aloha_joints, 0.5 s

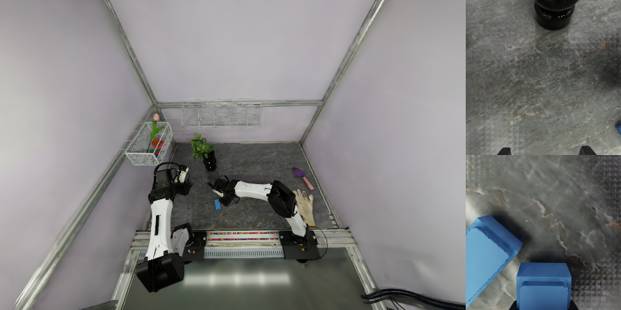R joints 63 124 91 -44 1 7, 215 102 30, 13 20 -97, 82 -57 -1, 31. L joints 16 52 49 -52 19 24, 249 317 194, 61 -17 -77, -26 -97 1, 48. Camera -117 55 900, 63 0 -78, -1 -100 0
[0.279, 0.905, 0.859, -0.905, 0.327, 0.425, 0.51, 1.093, 2.157, 1.585, -0.770, 0.023, 0.122, 0.33]

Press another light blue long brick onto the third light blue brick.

[0.279, 0.905, 0.859, -0.905, 0.327, 0.425, 0.51, 1.100, 2.177, 1.579, -0.739, 0.027, 0.129, 0.18]
